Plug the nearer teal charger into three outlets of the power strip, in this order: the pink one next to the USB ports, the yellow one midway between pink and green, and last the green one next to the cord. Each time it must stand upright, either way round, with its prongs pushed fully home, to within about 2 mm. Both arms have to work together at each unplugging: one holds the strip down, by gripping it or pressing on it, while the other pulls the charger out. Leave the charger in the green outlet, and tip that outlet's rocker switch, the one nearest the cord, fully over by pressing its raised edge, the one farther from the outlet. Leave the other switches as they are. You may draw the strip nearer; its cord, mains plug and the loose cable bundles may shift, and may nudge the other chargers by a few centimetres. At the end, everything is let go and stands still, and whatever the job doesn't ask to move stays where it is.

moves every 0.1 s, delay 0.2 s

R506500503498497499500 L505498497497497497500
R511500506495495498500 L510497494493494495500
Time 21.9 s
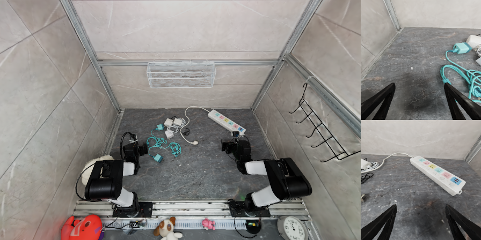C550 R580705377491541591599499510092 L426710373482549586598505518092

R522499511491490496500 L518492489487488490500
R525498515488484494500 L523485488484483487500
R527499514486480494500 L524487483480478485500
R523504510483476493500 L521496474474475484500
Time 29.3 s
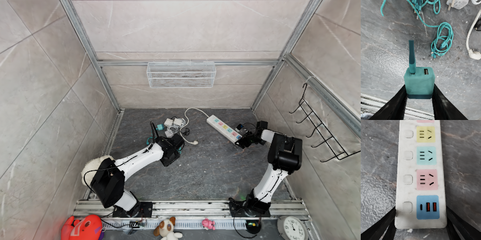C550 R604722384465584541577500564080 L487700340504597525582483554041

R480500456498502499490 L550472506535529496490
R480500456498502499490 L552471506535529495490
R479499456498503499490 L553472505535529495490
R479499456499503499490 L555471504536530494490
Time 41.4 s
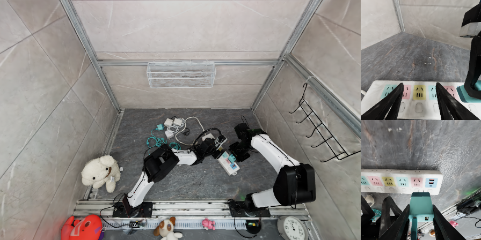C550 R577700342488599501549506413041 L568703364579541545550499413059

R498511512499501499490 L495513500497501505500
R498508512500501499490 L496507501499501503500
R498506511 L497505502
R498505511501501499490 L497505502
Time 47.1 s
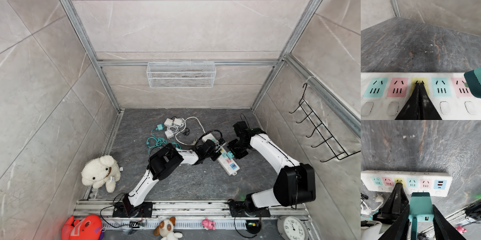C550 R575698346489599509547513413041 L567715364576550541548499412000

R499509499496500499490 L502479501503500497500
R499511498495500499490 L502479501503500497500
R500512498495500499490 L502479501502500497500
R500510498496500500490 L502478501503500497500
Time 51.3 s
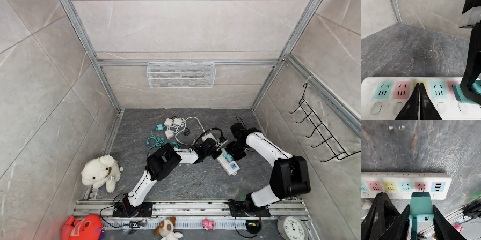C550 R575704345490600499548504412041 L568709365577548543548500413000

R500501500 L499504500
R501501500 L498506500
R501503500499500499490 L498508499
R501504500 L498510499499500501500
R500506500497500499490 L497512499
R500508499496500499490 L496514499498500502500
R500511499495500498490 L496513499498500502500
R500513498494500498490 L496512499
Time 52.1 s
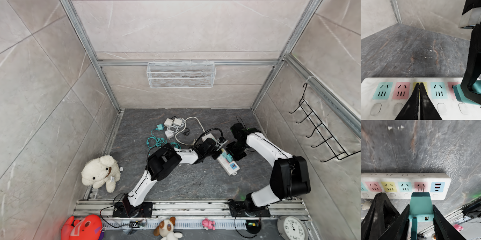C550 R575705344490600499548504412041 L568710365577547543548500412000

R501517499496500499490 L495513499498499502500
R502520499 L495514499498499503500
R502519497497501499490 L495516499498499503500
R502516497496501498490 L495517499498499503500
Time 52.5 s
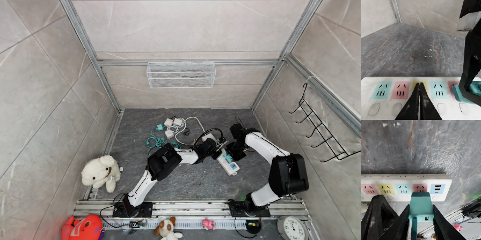C550 R575707344490599496548501412041 L568710365577548542548500412000

R503515495495500498490 L495518499498499503500
R504517494494500497490 L495517499498499503500
R504517494494500497490 L495515499498499503500
R504517493494500497490 L495514499498499503500
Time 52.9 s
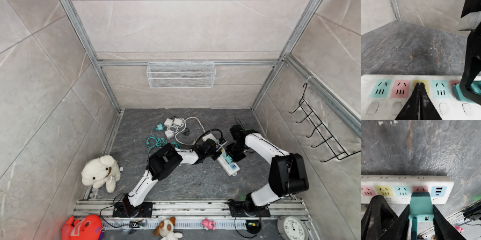C550 R576709344490599497548502412041 L568712364577549542548500412000

R502511497497500498490 L495513499498499502500
R500502503500500499490 L495512499
R500502503 L495512499
R500502503 L495511499
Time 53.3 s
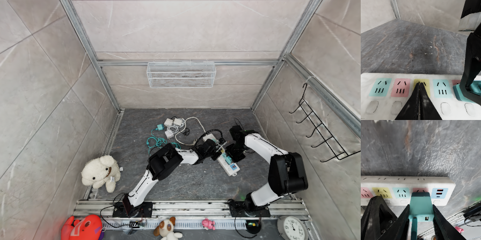C550 R576710344490599496548501412041 L568713364576550542548500412000

R500502503 L495511499
R500502503 L495510499
R500502503 L496509499
R501502503 L496506500
R501502503 L497505500
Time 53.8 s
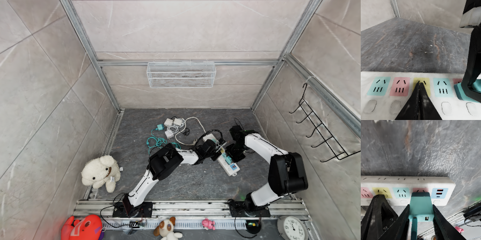C550 R576710344490599496548501412041 L567715364576550541548499412000

R501502503 L497504500
R501502502 L497504500
R501502502 L497504500
R501502502 L497504500
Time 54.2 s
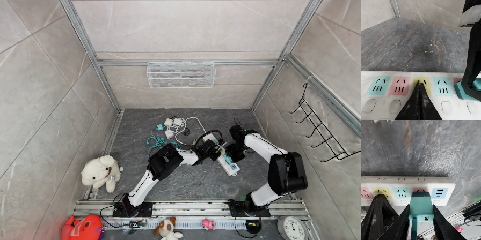C550 R576710344491599495548500412041 L567715364576550541548499412000

R501502502 L497504500
R501502502 L497504500
R501502502 L498504500
R501502502 L498504500
R501502501 L498504500
R501502501 L498504500
R501502501 L498504500
R501502501 L498504500
R501501500 L489527493495500508500
R500500500500500500490 L480550487490500515500
R500499501 L468573479485500522500
R499497502501500501490 L457594471481500528500
R497492505504500502490 L451603467478500532500
R495487508506500503490 L445612463476499535500
R493480512508500504490 L446610464477499534500
R492473515511500506490 L446610464477499534500
R491470517512500506490 L450603467478499532500
R490469518513500507490 L453598469479500530500
R491467514511500505490 L462584474483500526500
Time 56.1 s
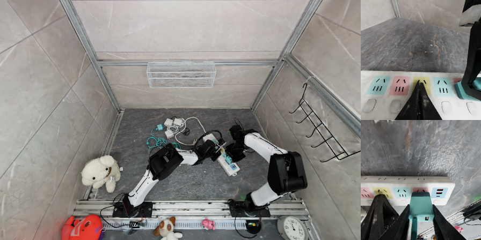C550 R576710344491599495548500412041 L567715364576550541548499412000

R494465511509501504490 L471569480486500521500
R496463508507502503490 L482544488491500513500
R498466503505502501490 L493519495496500505500
R498474498502502501490 L499486498501500499500
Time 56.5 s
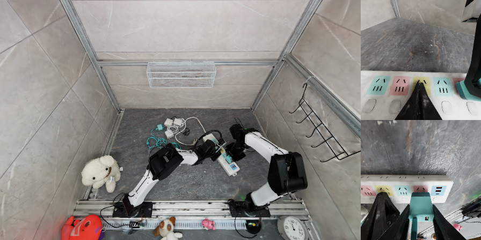C550 R576707344491599495547500412041 L567715364576550542548499412000

R500480488498502500490 L505453502505500493500
R499483486496502500490 L501446500502500497500
R497483489497501501490 L498438499500500501500
R491484501500501502490 L497439509
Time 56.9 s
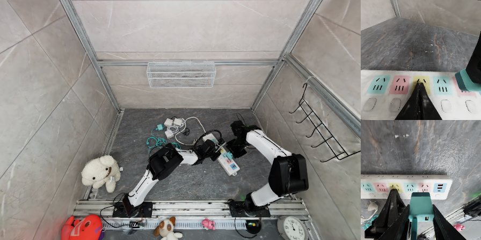C550 R576702347492600499546503411041 L566715364575551541549499413000

R486486510 L499440520504501495500
R480490521501500503490 L495450533506501493500
R478494528501500503490 L491459538506502493500
R478496528502501503490 L493462537507504492500
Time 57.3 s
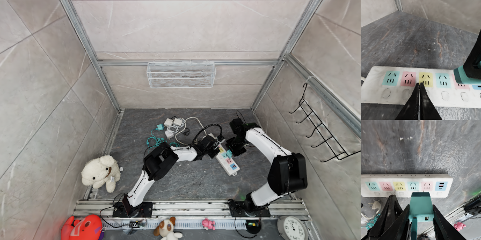C550 R575700350493600500545503411041 L562711367571558540551498414000

R479496528503501504490 L498466534508505491500
R482496521503501504490 L505474525508506492500
R485496516503501504490 L510482517508507493500
R488499507501501503490 L514486509507507493500
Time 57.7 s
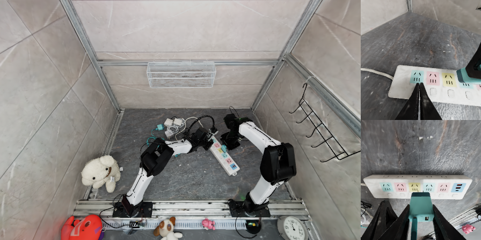C550 R570702361493600502546505411041 L554708379570558542554497416000

R491501502499500503490 L517484505508506492500
R493501499498500502490 L519480505509505491500
R493499498497500502490 L519477505510505491500
R494496497498500502490 L518478505509505491500
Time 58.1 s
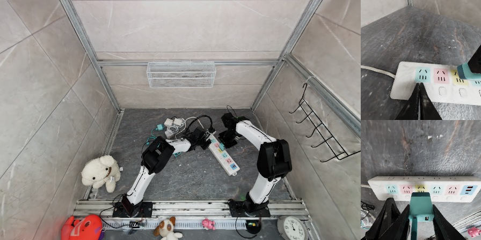C550 R568704364493600502545505411041 L552714381569560540552496415000

R494494497 L517479504509505492500
R494493496 L516478504509504492500
R494493496 L515477504508504492500
R494493496 L515477503508504493500
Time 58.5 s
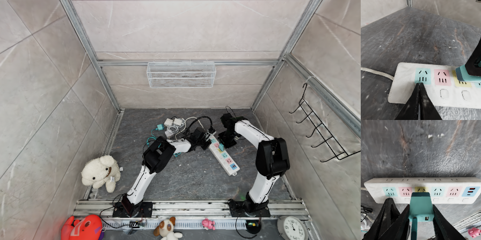C550 R568706364493600500545503411041 L553715382571558540552496415000

R494493496 L515476503508504493500
R494493496499500503490 L514476503508504493500
R495493496 L514477503508504493500
R496493496 L513478503507503493500
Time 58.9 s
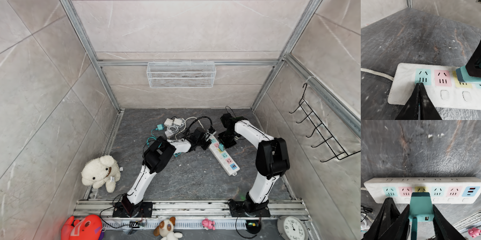C550 R567706364493600500545503411041 L553715382571558540552496414000

R497494496 L511481502506503495500
R498496496 L509485501504502496500
R498496497 L506489502503501498500
R499497499 L504491502
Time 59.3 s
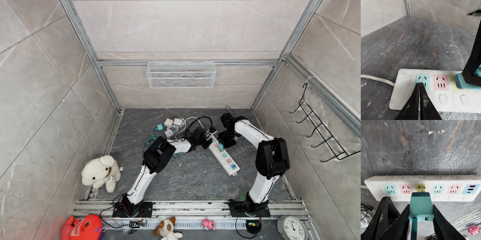C550 R567705364492600499545503411041 L555712383574553541550498413000

R500497500 L502494501
R500497500
R501497501
R500497501
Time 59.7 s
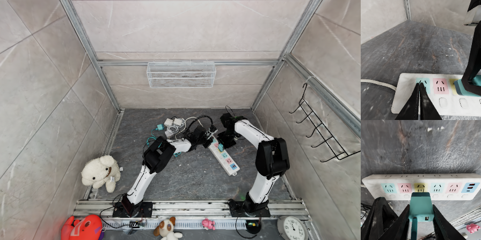C550 R566705363491600498545503411041 L556710383575551542549499413000

R501499500
R501500500
hold
hold
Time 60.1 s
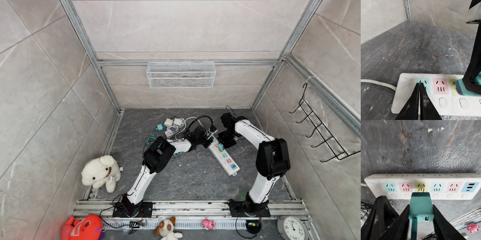C550 R566704363491600499545503411041 L556710383575551542549499413000

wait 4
R500501500 L499502501
R499502499499500500490 L500503502500501499500
R499504499 L501505502
R499506498498500500490 L502507502
R500508498497500500490 L502508503501502499500
R500511498496500500490 L503510503
R500513497495500499490 L503511504501503499500
R500516497494500499490 L502512504500503499500
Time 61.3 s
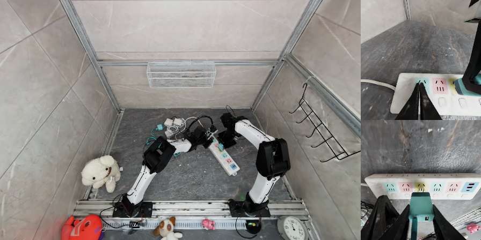C550 R566704363491600499545504411041 L556710383575551542549500413000

R500522496494500499490 L502512503
R501528496495499499490 L501513502
R502528495495500499490 L501513501
R502526495495500499490 L501514501
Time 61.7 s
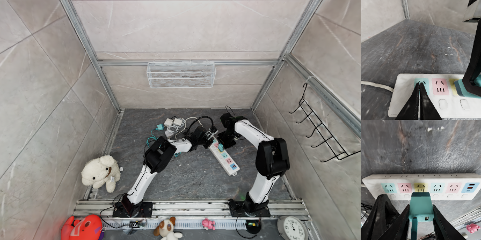C550 R566705363491600498545502411041 L557711383576551540547500412000

R503523494494500498490 L500515501499501500500
R504523492493499497490 L500516501
R504522492493499497490 L499517501
R504522491492499497490 L499517501
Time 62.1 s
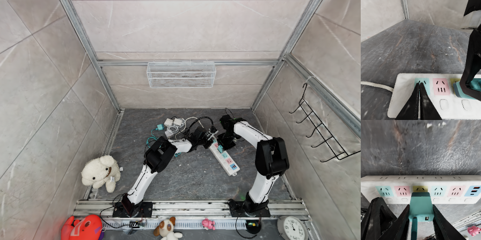C550 R566708362491600498545502411041 L558712383576551540547500412000

R502515496495500499490 L499515501
R500508500498500500490 L499513501
R499509500 L499512501
R499509500 L498512501
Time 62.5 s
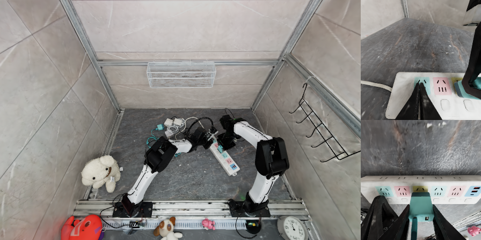C550 R566708362491600498545502411041 L557713383576551540547500412000

R500509500 L498512502
R500509500 L498512500
R500509500 L499509499
R499509500 L498504500
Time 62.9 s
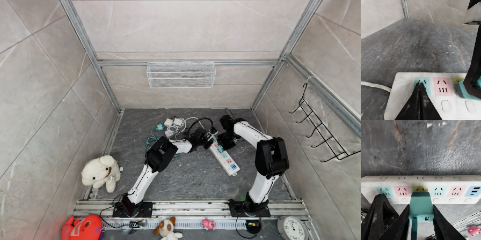C550 R566708362491600498545502411041 L558715383576551540547499412000

R500509500 L498504500
R500508500 L497504500
R500508500 L497505500
R499507499 L497505500
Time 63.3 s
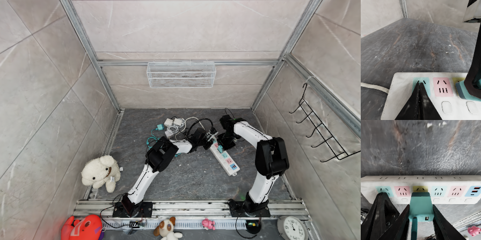C550 R566709362491600498545502411041 L558715383577550539546499411000

R499504499 L497504500
R500502499 L497504500
R500502499 L497504500
R500502499 L498504500
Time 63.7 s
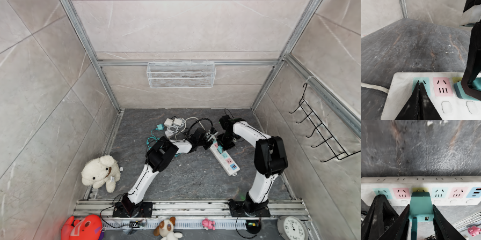C550 R566710363491600496545501411041 L558715383577550539546499411000

R500502499 L498504500
R500502500 L498504500
R500502499 L498504500
R500502499 L498504500
R500502500 L498504500
R501502499 L498504500
R501502499 L498504500
R500501500 L490527492493499507500
R500500500 L483551485488499513500
R499498501501500500490 L472573476482499519500
R499496502 L463594467477498525500
R497489505504500502490 L458603462474498527500
R495481509506500504490 L453612457472498530500
R493471513509500505490 L453612457472498530500
R491462517513500506490 L454609458472498529500
R490458518514500507490 L457603461474498528500
R490454519515500507490 L460599463475498526500
R492455515512500506490 L467584470479499522500
R494456512510500504490 L475569477483499518500
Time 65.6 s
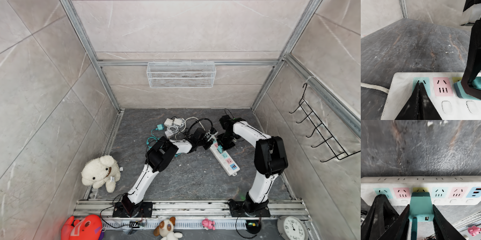C550 R566710363491600496545501411041 L558715383578550539545499411000

R496457508507500503490 L484544485489499511500
R499461505504500502490 L494519494495500505500
R500467502503500500490 L500486498500500499500
R502473498501500499490 L504454502506500494500
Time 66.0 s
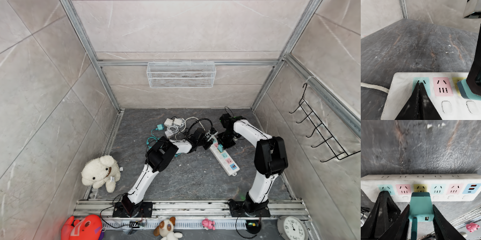C550 R566706363490599496545501411041 L558715383578549539545499411000

R503478495 L500447500502500498500
R503481496499500498490 L496438498498500502500
R498481508 L489439496
R493482518502500499490 L486439497503500498500
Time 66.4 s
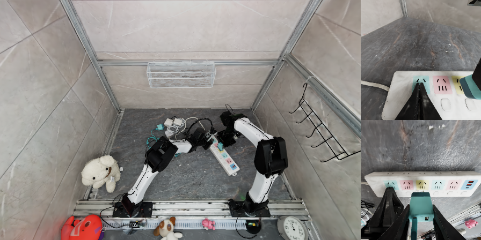C550 R565703364489599496545501411041 L557715382576553538546498411000

R487485528504500499490 L477450493504500497500
R483486531504500500490 L469464487503501499500
R482488531504500500490 L468474485503502499500
R483489529504501500490 L471475486504503498500
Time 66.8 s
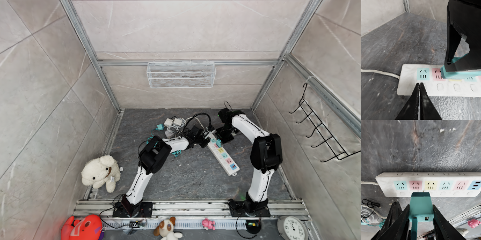C550 R562702371489599496545502411041 L549709380572559537548497412000

R488489520503501499490 L482473490506503495500
R491489514503501499490 L492472494507504494500
R495490506501501499490 L504469499509504492500
R498492501500501498490 L511467503510504490500
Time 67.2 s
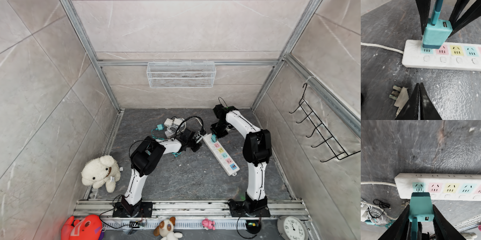C550 R557704381488599499546505411041 L535715375567566534549496413000

R500493499 L514462505510503490500
R500492498500501498490 L515461506509503490500
R500493498 L514461506509503490500
R500493498 L514461506509503490500
